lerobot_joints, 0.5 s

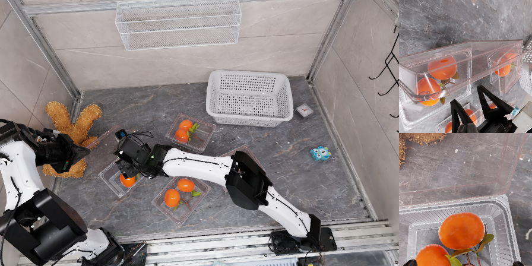R joints 66 139 121 -31 16 24, 297 250 115, 50 48 -72, 61 -79 -9, 74. L joints 36 83 73 -73 42 -10, 285 372 212, 45 -48 -75, 53 -53 66, 0. Camera -126 24 889, 55 -2 -83, -7 -100 -2
{"right_j1.pos": 66.4, "right_j2.pos": 138.6, "right_j3.pos": 121.1, "right_j4.pos": -30.6, "right_j5.pos": 15.7, "right_j6.pos": 23.9, "right_grip.pos": 80, "left_j1.pos": 36.5, "left_j2.pos": 83.4, "left_j3.pos": 73.4, "left_j4.pos": -73.0, "left_j5.pos": 41.7, "left_j6.pos": -10.2, "left_grip.pos": 0}

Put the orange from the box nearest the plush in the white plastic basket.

{"right_j1.pos": 68.9, "right_j2.pos": 140.1, "right_j3.pos": 120.1, "right_j4.pos": -27.0, "right_j5.pos": 22.9, "right_j6.pos": 34.0, "right_grip.pos": 86, "left_j1.pos": 36.5, "left_j2.pos": 82.8, "left_j3.pos": 73.4, "left_j4.pos": -73.5, "left_j5.pos": 41.7, "left_j6.pos": -9.5, "left_grip.pos": 0}
